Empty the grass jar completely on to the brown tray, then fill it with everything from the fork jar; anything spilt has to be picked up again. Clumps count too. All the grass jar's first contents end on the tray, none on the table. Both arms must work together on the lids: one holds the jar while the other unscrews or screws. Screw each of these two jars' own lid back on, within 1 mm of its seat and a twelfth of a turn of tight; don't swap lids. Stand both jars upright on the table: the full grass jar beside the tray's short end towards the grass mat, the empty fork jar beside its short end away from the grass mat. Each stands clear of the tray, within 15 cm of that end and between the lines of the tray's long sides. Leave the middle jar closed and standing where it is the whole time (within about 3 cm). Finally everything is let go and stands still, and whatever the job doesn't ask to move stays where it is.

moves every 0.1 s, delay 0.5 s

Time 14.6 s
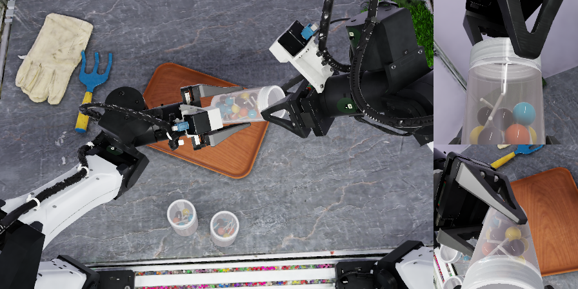C569 R523641320427564522545521587056 L514649323597494523523550416055

R500498497551453484490 L497506500496500501490
R500498497540463487490 L497505501497500500490
R502496496530471491490 L498504500
R504494495525476492490 L499501499
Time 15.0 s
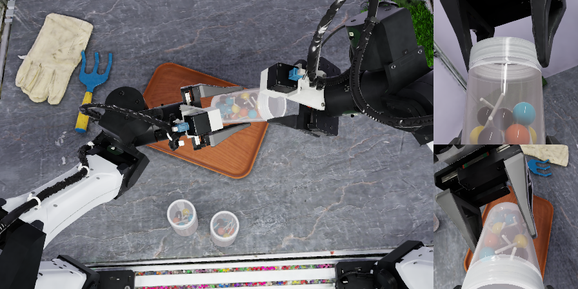C569 R523641320426564521496465594056 L514649323597494523522551417055

R507490493516483495490
R509486492510488498490 L500497498
R522482490504495497490 L500495498
R533480487500500495490 L501495498
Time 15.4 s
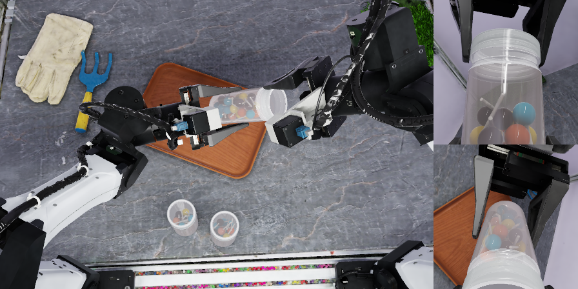C569 R524641321427565521458433561056 L513650323597495523522549416055

R531484485498501495490 L501494498
R533499483495504490490 L497499501500500501490
R536516483491506485490 L493504503498500502490
R531519487491506486490 L493505503498500503490
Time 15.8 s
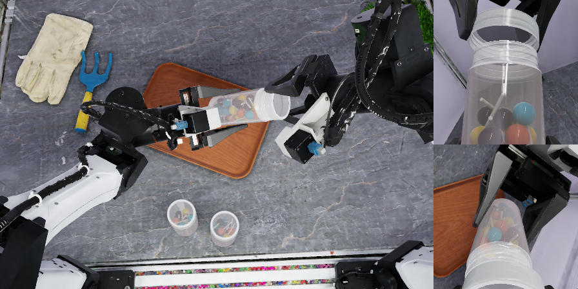C569 R526639322427565521448427545056 L513652323597496523522547414055

R524529491491505485490 L489512505495500505490
R516537494491504485490 L486519505492500507490
R514547496490504484490 L482524507490500508490
R511540496492503486490 L486519504492501507490
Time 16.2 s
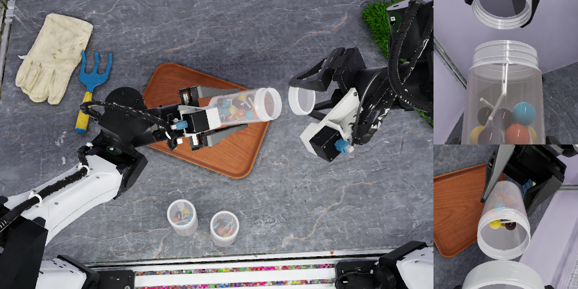C569 R535636320432569524446431548056 L512652324597496524523546414055

R508539498493503487490 L487520502492501507490
R506541500493503487490 L486522502491502507490
R506549500492503486490 L483525505490501508490
R505542500493503488490 L486521504491502506490
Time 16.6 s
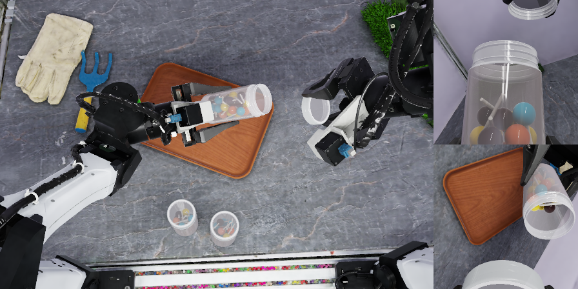C569 R541645319443579522441442556056 L508656328596503527524541412055

R507541500493504487490 L487522504491502506490
R510542500493504487490 L486522505490503506490
R512548499492504485490 L482523507490502507490
R511541498493504487490 L486517505492503506490
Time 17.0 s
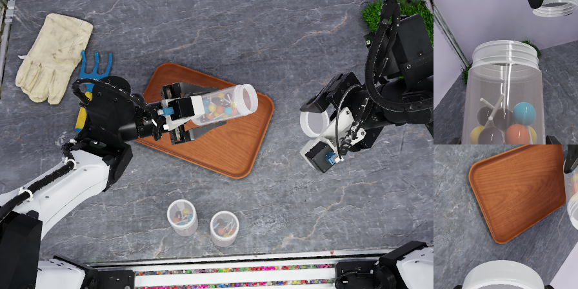C569 R543657319453586518435452560056 L502663330595512529524534409055

R512540499493504486490 L487519502491503506490
R514540500493505485490 L486521501490503505490
R516547499491505483490 L482524503488503506490
R514540497491504485490 L486519502490503504490
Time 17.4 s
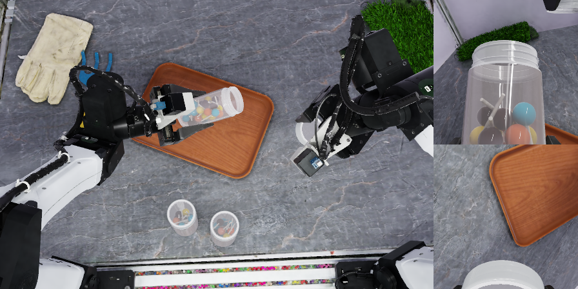C569 R544669319463592514433463564056 L496671333593521530525525406055

R514540496492504486490 L487518501490503504490
R513540495492504486490 L486520499490503504490
R514547494491504484490 L482523502488503505490
R512540493492503486490 L486518500490503503490
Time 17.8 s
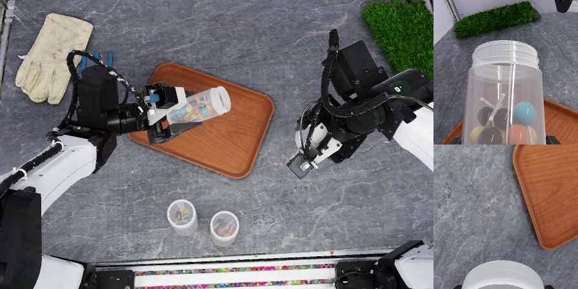C569 R547681320474596510432474568056 L491678336590530530526517405055

R511530492494502488490 L487517499490503503490
R510519493496501491490 L489517496490503502490
R508516492496501492490 L488517499490503502490
R509517491495501492490 L489515499491502502490
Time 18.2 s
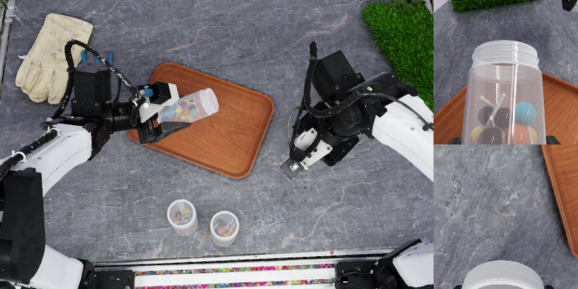C569 R549693321486599505432486572056 L485686339588539529527509404055

R509516489494501492490 L491511498493502502490
R508513489494500493490 L494507496494503501490
R508510489494500494490 L495505497495503500490
R507508488494500495490 L496505497495502500490
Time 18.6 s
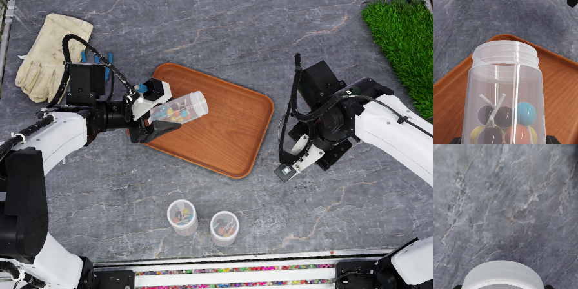C569 R551699322492600504433491574056 L480692340586545525528501404055

R507507488494500495490 L496505497495502500490
R508507487494500495490 L496505497495502500490
R508507487494499495490 L496505498495502500490
R507506488495499495490 L497503497495502499490
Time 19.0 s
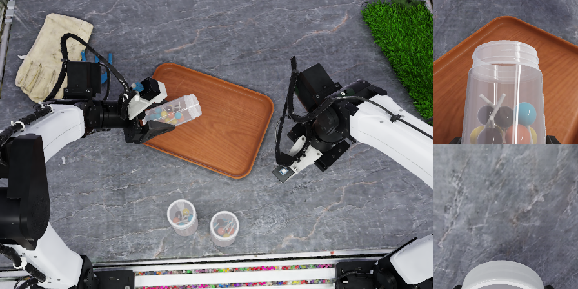C569 R551702322494600504433493574056 L477696341584549523528497404055

R505504490496499496490 L499500496496502499490
R503501494497500497490 L500498496497502498490
R502500497 L501497496498502498490
L501497497498502498490
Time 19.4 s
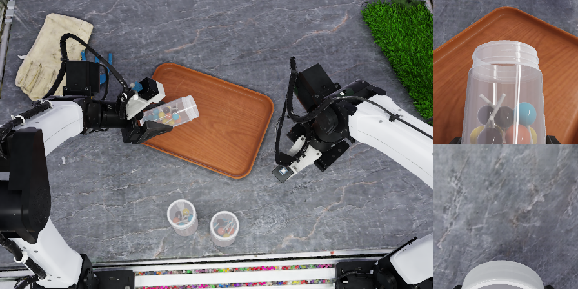C569 R552703321496600503433495574056 L475699341583551522528495404055

R500498501 L501497497498502498490
R499498502 L501497497498502498490
R499498503 L502497497498501498490
R499498503 L502498496498501498490
